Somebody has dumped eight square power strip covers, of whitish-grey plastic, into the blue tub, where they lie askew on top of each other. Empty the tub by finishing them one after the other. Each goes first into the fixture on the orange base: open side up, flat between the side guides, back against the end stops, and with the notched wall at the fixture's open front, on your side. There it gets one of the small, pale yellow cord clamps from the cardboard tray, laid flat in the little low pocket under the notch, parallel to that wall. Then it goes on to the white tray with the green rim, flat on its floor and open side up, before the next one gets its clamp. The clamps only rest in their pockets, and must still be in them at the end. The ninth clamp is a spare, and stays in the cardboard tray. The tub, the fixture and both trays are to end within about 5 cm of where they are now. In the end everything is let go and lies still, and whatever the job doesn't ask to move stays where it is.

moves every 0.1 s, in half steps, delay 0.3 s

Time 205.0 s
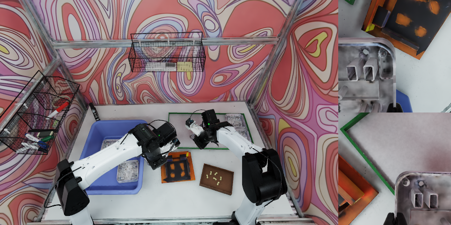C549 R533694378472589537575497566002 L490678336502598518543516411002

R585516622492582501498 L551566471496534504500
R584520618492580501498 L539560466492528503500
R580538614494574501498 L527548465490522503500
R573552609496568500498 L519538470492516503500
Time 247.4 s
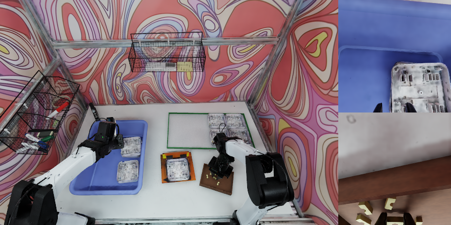C549 R551711334487598488581504441015 L431690373496575566599496510024

R380472502507432493500 L501494512512500499500
R363492498505422491500 L501496506508500499500
R361506496505422489500
R365506498505424491500
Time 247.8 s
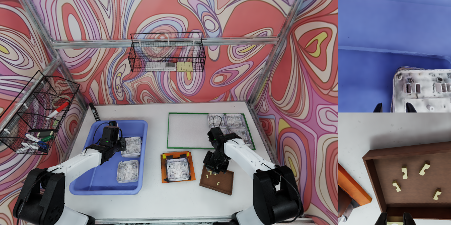C549 R538700335487599496592510461015 L431695376495573568599496511024

R405516500501448492500
R440528502497468490500
R480524500497486490500
R496512502501494494500 L500496502
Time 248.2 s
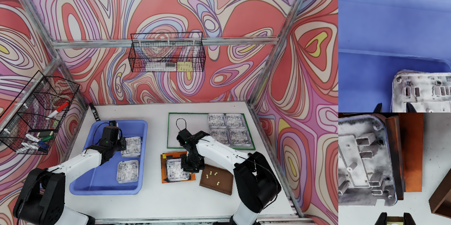C549 R514702334493599491600507502015 L431695376495572569599496511024

R500498504504496498500
R500494504506496499500
R498494504506496499500
R498494504
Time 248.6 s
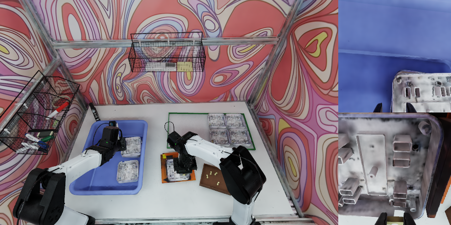C549 R512706333497599488600504507015 L431695376495571570599496511024

R498494504
R498494502
R498494504
R498494502
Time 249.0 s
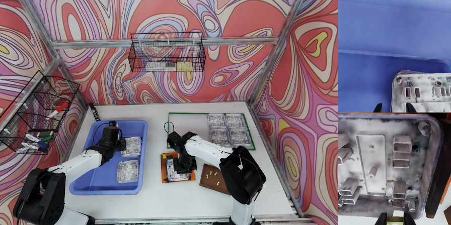C549 R512706333498599489600503508015 L431695376495571570599496511024

R498494502
R498494502
hold
hold
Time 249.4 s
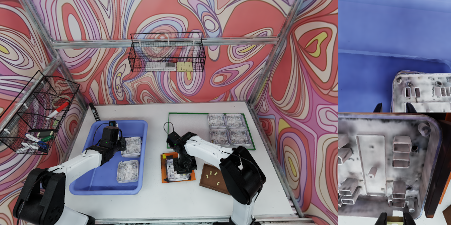C549 R512706334498599490600503508015 L431695376495571570599496511024

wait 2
R503510494493500495500 L502522498496500502500
R509518489489500491500 L502544498490498505500
R509524487487500489500 L500566496482498506500
R511530487485500489500 L501584492479498506500
R509526489487500489500 L501576492481498506500
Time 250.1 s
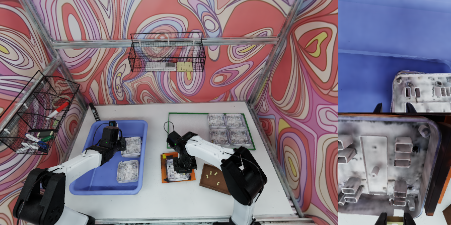C549 R512705334497599490600503508015 L431695376495571570599496511024

R507518489489500493500 L503558492484500504500
R507512491491500495500 L502538496490500503476
R505510491493500495500 L504526498494500503476
R505510491493500495500 L506520497496500500492
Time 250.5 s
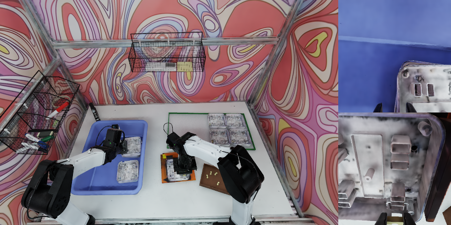C549 R513708333500599487600501509015 L430706375492578562599500512024

R505510491493500495500 L504518498
R505510493493500495500 L504518498
R504508496494500497500 L504518498
R502504498 L504518498
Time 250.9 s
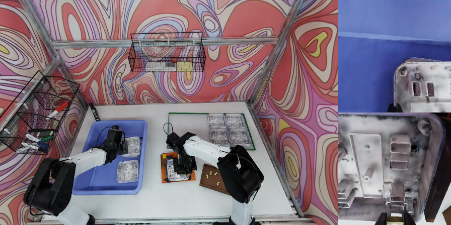C549 R513708333500599487600501509015 L430706375492578562599501512002

L500518498
L499518494
L497516492494500503499
L488498485498494500499
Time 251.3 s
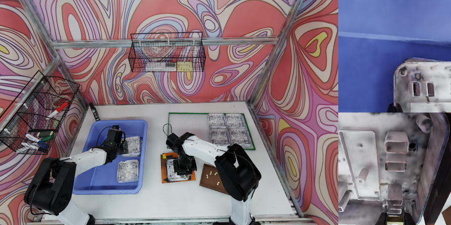C549 R513709332502599484600499509015 L430707376492578563599500512002

L480480482502488500499
L463466470504460496499
L447454457505436493499
L443452456507414493499
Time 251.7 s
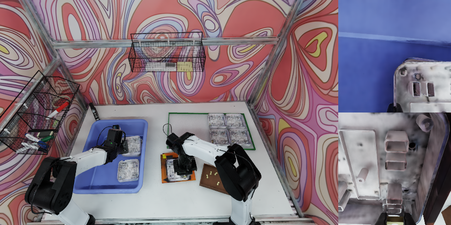C549 R513709332502599484600499509015 L430706376492577563599500513002

L448458459507402491499
L454462464507398491499
L457466470509398491499
L456476464507398491499
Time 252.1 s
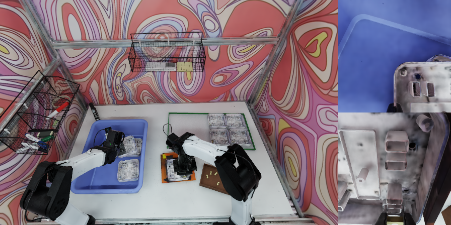C549 R513709332502599484600499509015 L423704369473579555589499545002

L458482458505398493499
L458480458505398493499
L460478458508398495499
L462482464508404495499
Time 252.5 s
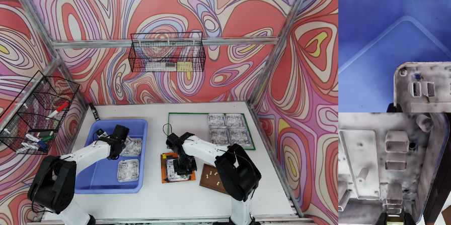C549 R513709332502599484600499509015 L418702367454580539558493581002

L463486470508410497499
L466502477502436502499
L470516485496460504499
L478512482492480505499
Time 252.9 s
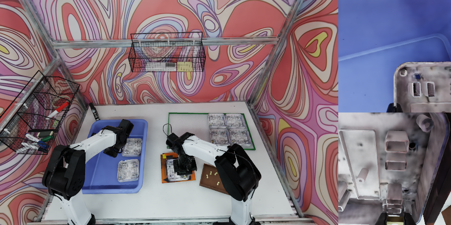C549 R513709332502599484600499509015 L416701367446581520516487598002

L484498486494490505499
L489484489496494502499
L489480491498494502499
L489480491496496502499
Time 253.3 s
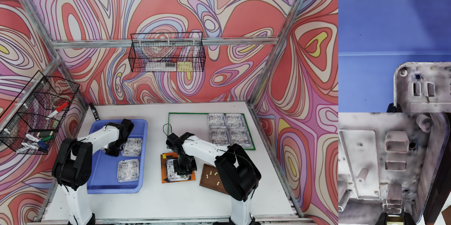C549 R513709332502599484600499509015 L414706366443581511501488599002

L489482489496496502499
L491484489
L493488491
L497488494
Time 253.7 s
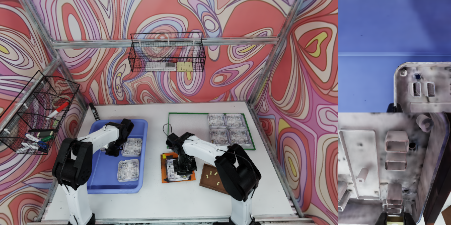C549 R513709332502599484600499509015 L413705366443581510500488599002

L498490500
L498490502
L500492504
L500492504
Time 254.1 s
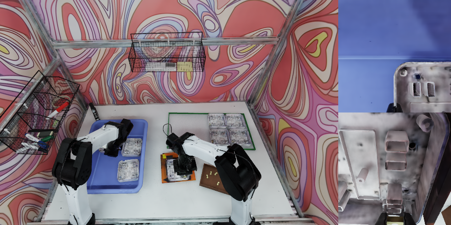C549 R513709332502599484600499509015 L412705364442581507499491600002

L500492504
L500494502
hold
hold
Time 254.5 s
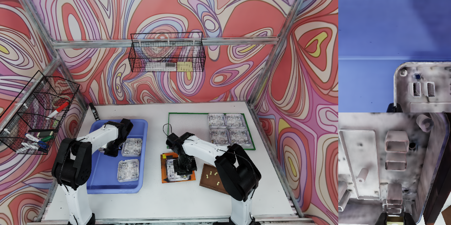C549 R513709332502599484600499509015 L412704364442581508499490599002

hold
hold
R500500500500500500514 L500516496494500503499
R500500500500500500505 L499530492488500505499
L499544488482500506499
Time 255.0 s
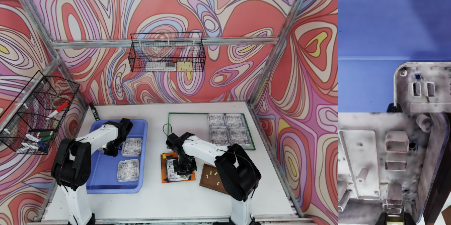C549 R513709332502599484600499509015 L412703365442581508499489599002

L499558486479500508499
R498480502506500503500 L498558484479500506499
R495460507513500509500 L498550484481500506499
R493450509519482510500 L499540486484500504499
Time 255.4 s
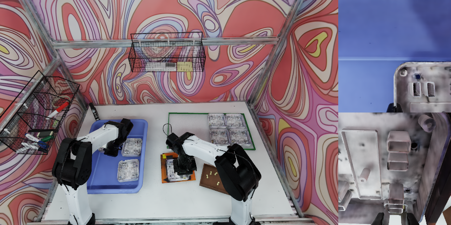C549 R513709332502599484600500509021 L412706364441580505499492600002

R491444509527464509500 L499538486484500504499
R490454505533432507532 L499534486486500503499
R490466501538408502532 L499528488488500503499
R492478501543392504517 L501524488490500503523
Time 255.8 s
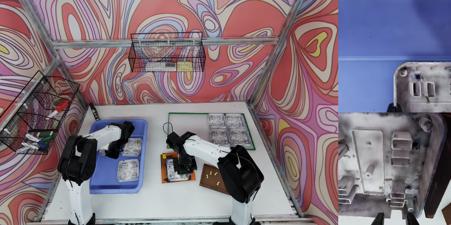C549 R512705333499599489599502514021 L412710363439580501499497600002

R492480505545384507500 L501522490490500503523
R489478511546382513500 L501518490492502501516
R481476514546378519500 L501516490492502501500
R475476513545376526500 L503492494500502498500
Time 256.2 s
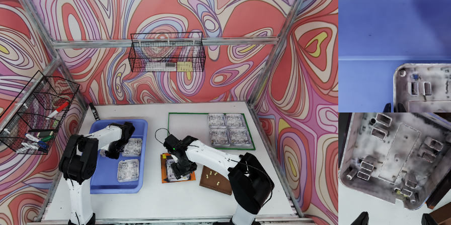C549 R511701330498600504581500558052 L412711363439579501499498600023

R471476511541376532500 L506468499509504493500
R467476509534384535500 L516444514517520486500
R469476509528394537500 L523426530524534479500
R468478503521422530500 L527446529512558481500
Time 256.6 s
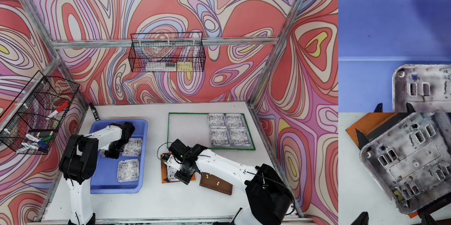C549 R512700329483597515536492593052 L412710364439579502499497600023

R474482497514450523500 L529478523498578482500
R477482494510472517500 L530506517489592487500
R483486496507484513500 L530512521485598487500
R490488497505492512500 L532508519485600487500
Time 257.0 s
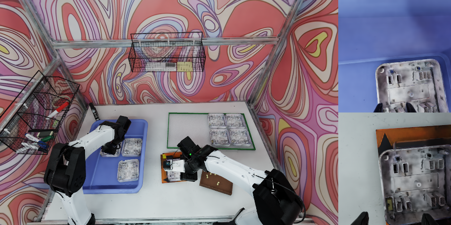C549 R510699331468594512501487599052 L413698367445581521514485598023

R492488497505494510500 L532504515485600489500
R494490499503498508500 L530508503485600489500
R494492501 L530510499483598492500
L527512491479618494500
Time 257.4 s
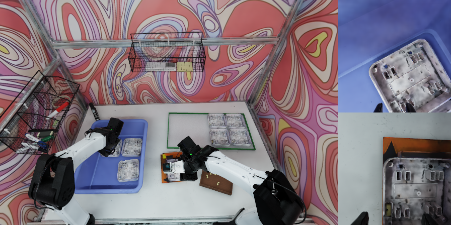C549 R509698330463592512492485598052 L414697367462586534556493582023

L527512487475638494500
L525510485474652499500
L525508485474660501500
L529506489478660504500
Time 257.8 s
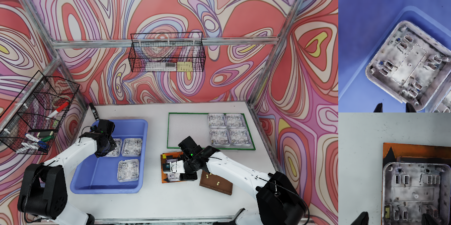C549 R508697330460591512492483598052 L414698364480591536588500548023

L526502499484656506500
L525506506489650509500
L523510506489644511500
L521510508493636511500
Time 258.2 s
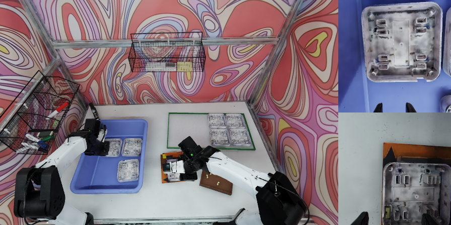C549 R508697330460591512492483598052 L412698362498596529598508481023

L521508510497630508500
L519510510501620506500
L519510512503614506500
L521512512504604502500
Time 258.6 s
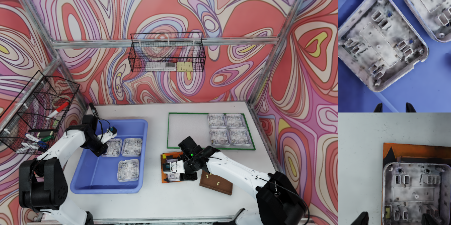C549 R508697330460591512492483598052 L412698363504598520566513426023

L522514514504596500500
L521520512502572496500
L521526510499550492500
L521522508501530488500
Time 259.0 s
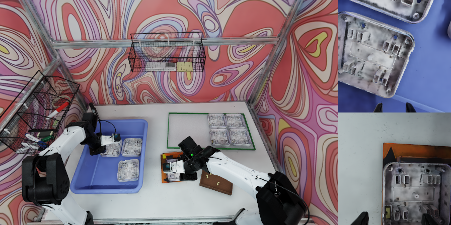C549 R508697330460591512493484598052 L412698364505598517521516404023

L521516508501520488500
L521510510503512486500
L521510510503508486500
L521510510503506486500
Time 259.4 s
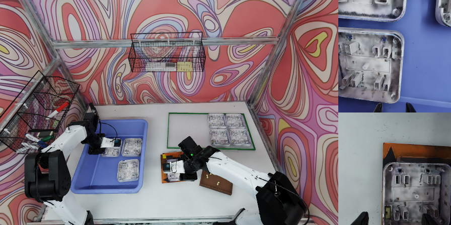C549 R508697330460591512493484598052 L412700364506599515503515401023

L521510510503506486500
L519510510501506486500
L515508507501504490500
L511502505501502492500
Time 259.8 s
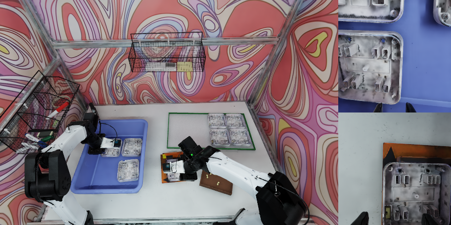C549 R508697330460591512493484598052 L413700364508599515501515401023

L507498505
L502498502
hold
hold
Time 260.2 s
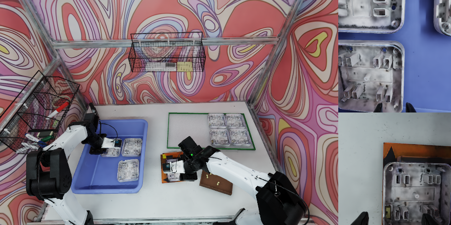C549 R508697330460591512493484598052 L415702365513598515500515401023

hold
hold
R492518499493498511490
R484536498488496521490
R479556492481496526494
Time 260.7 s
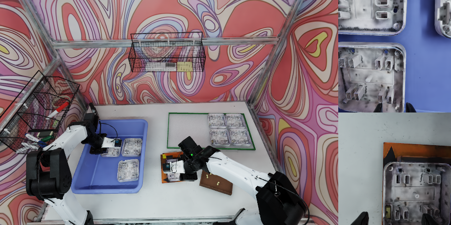C549 R508697330461591512493484598052 L415702365513598515500515401023

R471566489477492527500
R473564487478492518500
R479558488479492510500
R485544489484494506500
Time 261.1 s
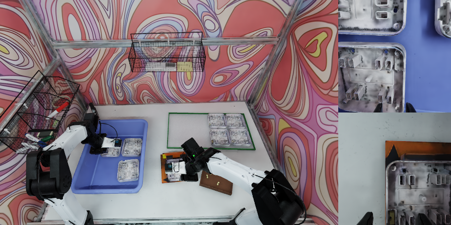C549 R508704329455589505495492600043 L415702365513598515500515401023

R491538489486494501500
R491522491490494503460
R493514493494494505460
R491508495496494504480
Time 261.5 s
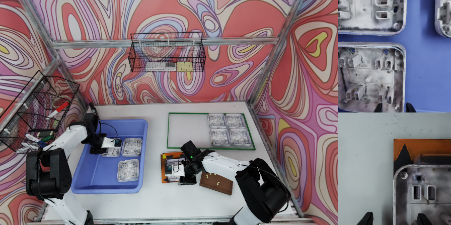C549 R507712328454589497495501600043 L415702365513598515500515401023

R495508492494496503500
R495510492494498503500
R495510492494498503500
R495508490494498503498
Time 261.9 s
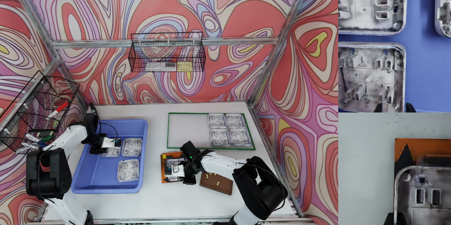C549 R507713328454589496493501600002 L415702365513598515500515401023

R495510486494498503498
R496510484494498503498
R496510482494498503498
R498484482501498508498
R498460480507500511498
R498428484516504518498
R499404494522508522498
R506414540516530514498
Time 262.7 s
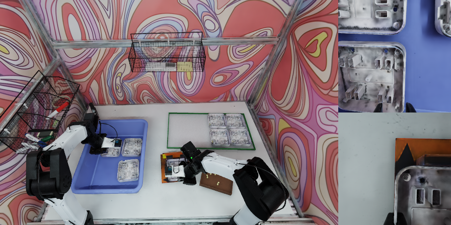C549 R507712328453588497493499600002 L414702365513598515500515401023

R515432583505550508498
R523462630496570504498
R527470662496580504498
R529484670496584504498
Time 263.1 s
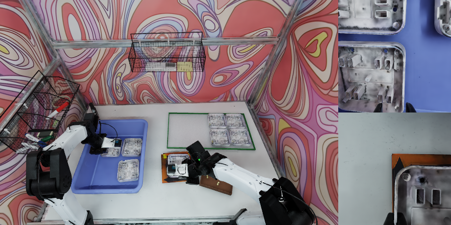C549 R508698330446583512505489599002 L414702365513598515500515401023

R530488672497586506498
R529488670499586508498
R532488672501586508498
R533490669501586508498
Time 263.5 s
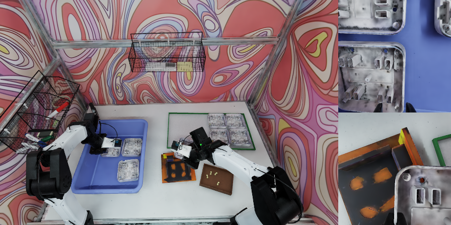C549 R513696350454585526540493591002 L414702365513598515500515401023

R537492669501588508498
R541494665501588506498
R544498658501588506498
R544504652500588504498
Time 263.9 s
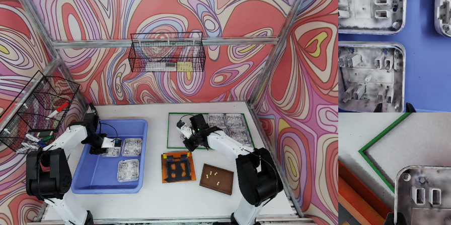C549 R519696378470586542578497563002 L414702365513598515500515401023

R547510648498586504498
R541526647500580504498
R539540643502572504498
R525556602502548502498
